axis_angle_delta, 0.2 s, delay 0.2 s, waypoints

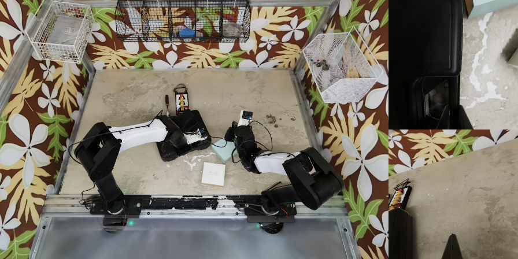R 328 -178 98, 91 12 -39, 0 -96 -29, 0. L 230 27 52, 9 -24 -97, -93 -36 0, 13. Camera -170 -22 928, 49 2 -87, 1 -100 -2

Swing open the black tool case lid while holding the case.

right position: 0.0 0.0 0.0; rotation: 0.68 0.05 0.73 0.5
left position: -3.3 1.8 0.1; rotation: 0.02 0.08 1.00 8.9; gripper: 0.0
